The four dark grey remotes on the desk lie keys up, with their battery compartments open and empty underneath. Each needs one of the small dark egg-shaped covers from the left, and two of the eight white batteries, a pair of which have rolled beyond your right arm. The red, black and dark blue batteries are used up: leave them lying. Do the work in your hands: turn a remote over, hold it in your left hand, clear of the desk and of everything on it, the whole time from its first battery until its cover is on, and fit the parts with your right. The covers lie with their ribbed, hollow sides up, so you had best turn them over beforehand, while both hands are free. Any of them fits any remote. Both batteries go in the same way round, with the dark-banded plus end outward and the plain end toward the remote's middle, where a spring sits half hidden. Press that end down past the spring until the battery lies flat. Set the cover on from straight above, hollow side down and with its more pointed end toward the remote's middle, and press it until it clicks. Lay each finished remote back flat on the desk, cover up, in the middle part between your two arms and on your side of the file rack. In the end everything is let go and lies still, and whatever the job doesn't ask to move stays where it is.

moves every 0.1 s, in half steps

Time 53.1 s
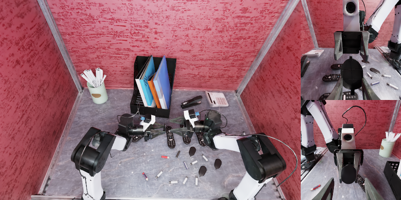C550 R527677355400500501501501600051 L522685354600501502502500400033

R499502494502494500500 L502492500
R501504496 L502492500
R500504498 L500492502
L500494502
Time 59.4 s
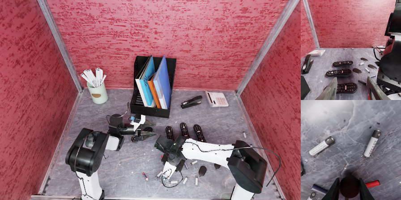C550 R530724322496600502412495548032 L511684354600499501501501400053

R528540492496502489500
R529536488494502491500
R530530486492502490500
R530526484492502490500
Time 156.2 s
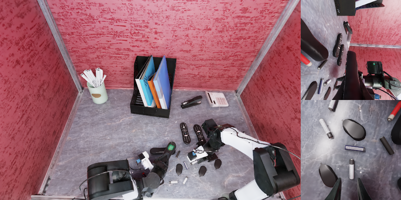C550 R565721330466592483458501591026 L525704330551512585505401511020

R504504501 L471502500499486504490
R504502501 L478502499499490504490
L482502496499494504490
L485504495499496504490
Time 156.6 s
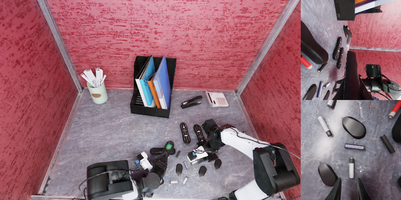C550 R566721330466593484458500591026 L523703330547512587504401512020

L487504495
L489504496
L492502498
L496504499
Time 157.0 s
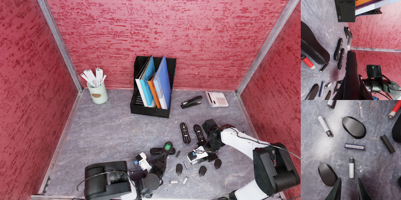C550 R566721330466593484458501591026 L522704330546513588505401512020

hold
hold
hold
R498522502
R497546505500498500500
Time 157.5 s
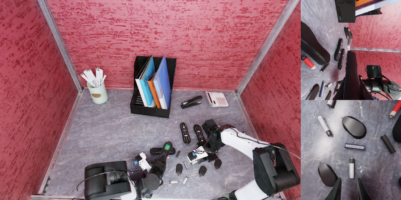C550 R566722330466593484458501591026 L522704330546513588506401512020

R497552505
R496546509
R496526511
R495514513
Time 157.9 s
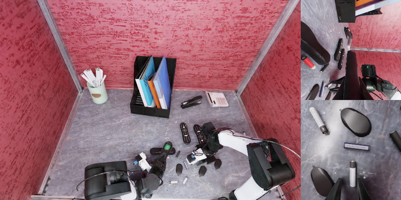C550 R566728330467593483458501591026 L522704330546513588506401512020

R496510507504498501494
R497508503500498500494
R498508502
R498508502
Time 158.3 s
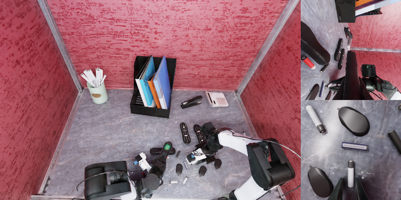C550 R566728330466593484458500591021 L522704330546513588506401512020

R498506502
R498504502
R497500503502498500479
R497500503502498500479
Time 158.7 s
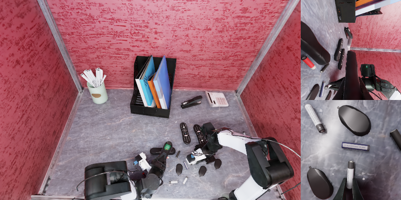C550 R566729330467593483458501591010 L522704330546513588506401512020

R499500504502498500491
R500500502502500500491
R500500502502500500491
R500488502
R500478502
R500458502
R500438500
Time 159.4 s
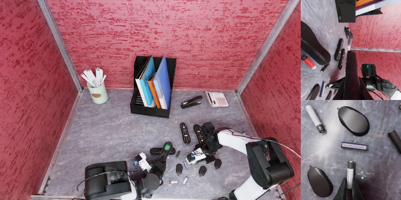C550 R566729331467593483458501591009 L522704330546513588506401512020

R492428500493522494491
R487428495484544488491
R480436490475564482491
R479438485472574480491
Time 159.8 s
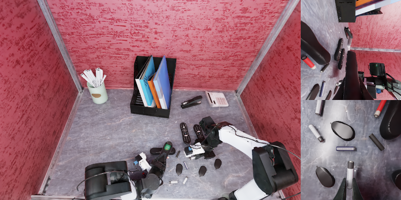C550 R562718333468594486473506596009 L522704330546513588506401512020

R480438488470582477491
R479436492472586478491
R479438492474588478491
R477440491474588478491
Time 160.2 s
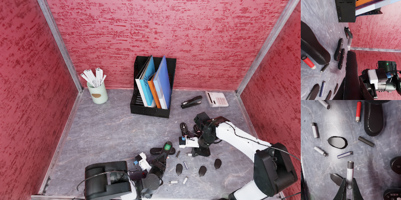C550 R558710333473595485511518598009 L522704330546513588506401512020

R475440491476590479491
R473440492478590477491
R471444494478590477491
R471450494478590477491
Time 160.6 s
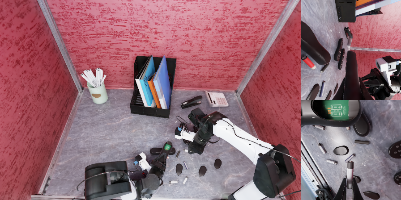C550 R552701333476596487549523584009 L522704330546513588506401512020

R472454496478592477491
R472458496478592477491
R470458496480592477491
R468458497480592477491
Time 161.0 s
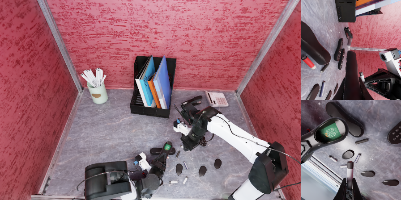C550 R546695333481597487580523556009 L522704330546513588506401512020

R465464499483592476491
R463468500485592476491
R459480499487592477491
R457486499487592477491
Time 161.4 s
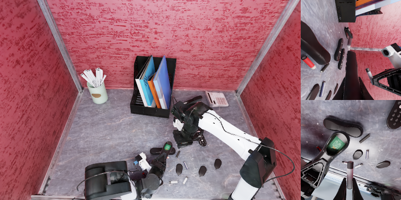C550 R538691334485598487597517519009 L522704330546513588506401512020

R457494501489594477491
R456500505490594478491
R456504505493594476491
R456506507495592476491
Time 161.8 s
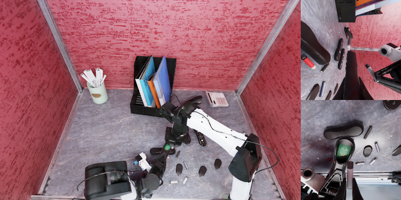C550 R529692334490599486597507478009 L522704330546513588506401512020

R474512505498568481491
R493516503501546488491
R507514504502528492491
R507514504503516495491
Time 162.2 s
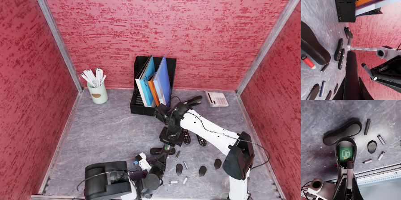C550 R526694334493599486591501458009 L522704330546513588506401512020

R505508505505510497492
R505502507505506497491
R505498505505506497491
R505498505505506497491
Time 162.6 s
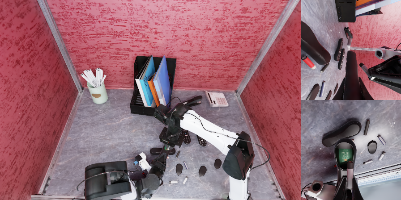C550 R526695334493599486590500456009 L522704330546513588506401512020

R505498505505504497491
R505498505505504497491
R505498505
R503498503
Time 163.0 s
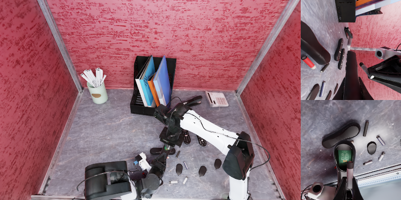C550 R526695335494599487589500455009 L522704330546513588506401512020

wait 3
R500496498
R500496498
R498496498
R500496498
R498496498
R496504501493500505491
R493510505486500507491
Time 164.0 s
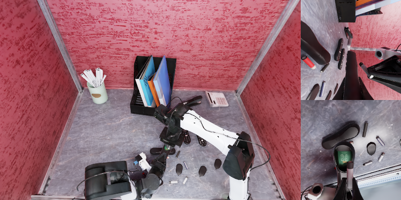C550 R527695335494599488589499454009 L522704330546513588506401512020

R492516507480500508491
R490522508478500510491
R492522509480500506491
R493524503485498505491
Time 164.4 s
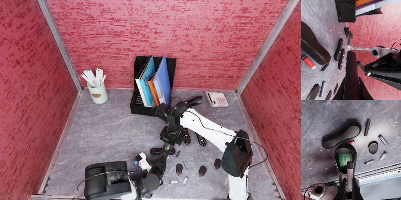C550 R526697336491598482588500453009 L522704330546513588506401512020

R494522501489498504491
R494522501491498502491
R497524503492498500491
R499524504492498500491
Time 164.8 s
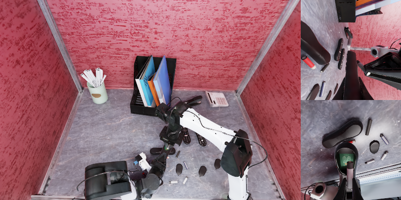C550 R525697336490598481588500453009 L522704330546513588506401512020

R499524504492498500491
R500524502492498500491
R500522502492498500491
R500522502492500500491
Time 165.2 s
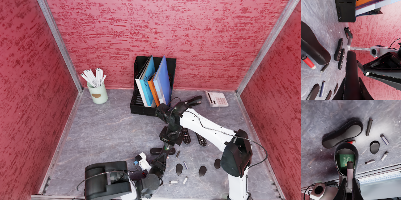C550 R526698336490598481589500454009 L522704330546513588506401512020

R499520504492500500491
R500520502492500498491
R500514500494498499491
R500506498
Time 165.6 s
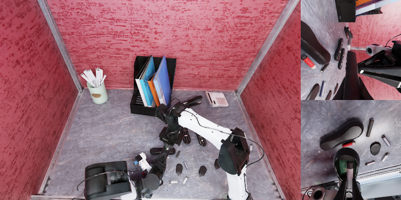C550 R525701336490597477589498454009 L522704330546513588506401512020

R500498498
R500496498
R500496500
hold
R500496500
R500496500
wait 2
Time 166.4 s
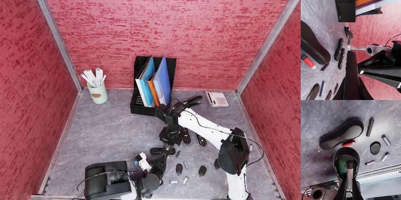C550 R525701336490597477589498454009 L522704330546513588506401512020

hold
R501500504
R504500509
R502502509
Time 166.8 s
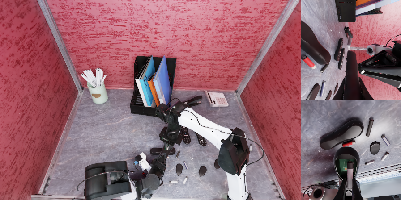C550 R525700336490597477589498454009 L522704330546513588506401512020

R503502507
R499500504500500500514
R498498502500500500508
R498498502500500500506
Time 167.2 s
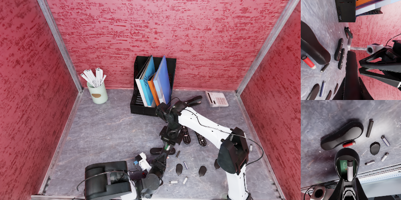C550 R526700337490597477589499454018 L522704330546513588506401512020

R500500502
R498494500514500493500
R497486497525500487500
R498486498525500489500
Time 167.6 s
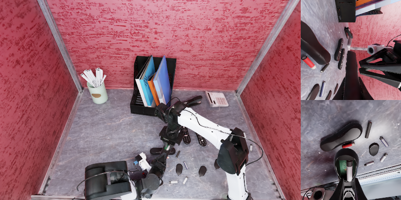C550 R526700337492597479589497454017 L522704330546513588506401512020

R498486500520502494500
R501484506517504497500
R505486507513504499500
R505488507512504501500
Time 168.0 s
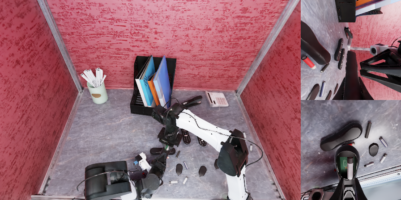C550 R525699336496599484589496455017 L522704330546513588506401512020

R503488507510502502500
R501490504508502502500
R500494502
hold
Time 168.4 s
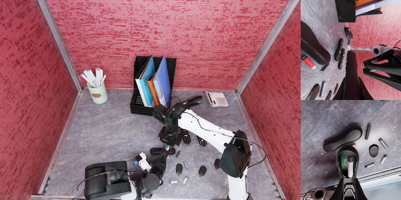C550 R525698337495599488589499454017 L522704330546513588506401512020

hold
hold
hold
hold
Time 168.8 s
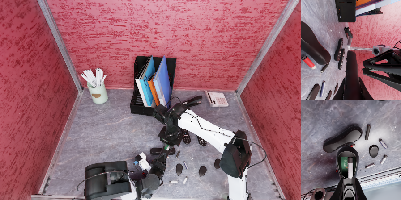C550 R526698337495599488588499453017 L522704330546513588506401512020

R498504498500498500489
R501508496500496500489
R499512496
R498514498
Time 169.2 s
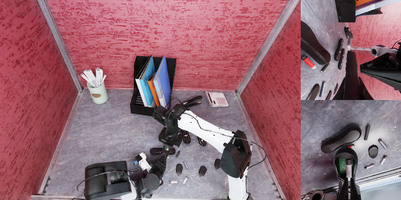C550 R526700336496599487589498454003 L522704330546513588506401512020

R496514499
R496514499
R495534495 L500482500
R493548492 L500468500
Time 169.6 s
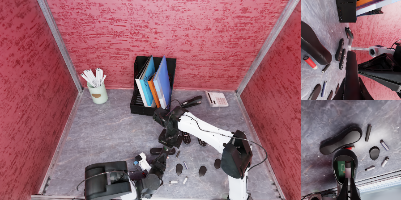C550 R526703336495599488589499454003 L522705330546515588509401513020

R494558491 L500456500
R496554491 L504442501504498491490
R499546494 L505436503506498483490
R503538495495500495500 L509430506507496475490
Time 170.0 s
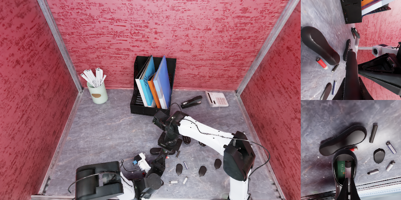C550 R525706335492599490589503455003 L520708329545523586520403516020

R505532495493500492500 L513426507508496471490
R507530495493500492500 L515424507509496467490
R507530495491500484500 L515424507509496467490
R507530495487498477500 L515424507509496467490
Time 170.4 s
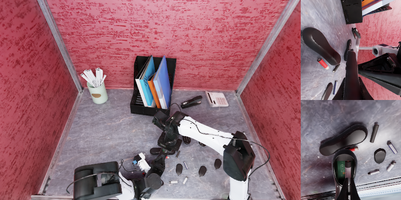C550 R524706335492599490589502455003 L520707329545524586520403516020

R507528495484498470500 L515424507509496467490
R509530496482498468500 L515436507508496471490
R511534494483496466500 L517440506508498471490
R513538495481496463500 L517444506508498471490
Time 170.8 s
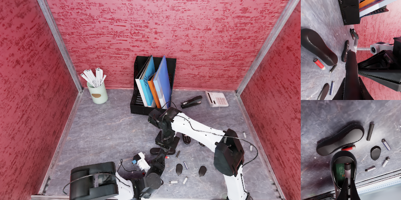C550 R524705335503599484590491456003 L520705329544522587519403515020

R513540495486496470500 L517446506508498473490
R511542494489498477500 L518448504508500473490
R511534496491498484500 L516460503507500475490
R506528499493498486500 L511470504507498475490
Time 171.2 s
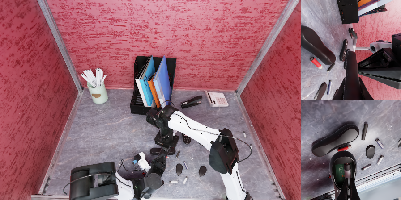C550 R525703335509598482589484457003 L521704329545520587516402515020

R504526501492498488500 L509478506507498479490
R502528502492498488500 L507490506506498483490
R500530502490498490500 L505500505503498488490
R498528502490500492500 L503510503502498492490
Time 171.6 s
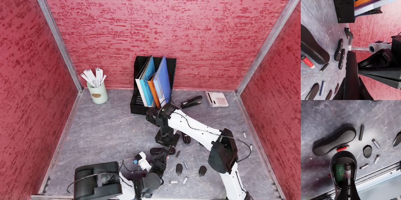C550 R526701336511598483589483457003 L522701330545515588509401513020

R498526502489500494500 L502518502
R496528501489500494500 L502520500
R496532499489500496500 L500522500
R494534499489500496500 L498526498
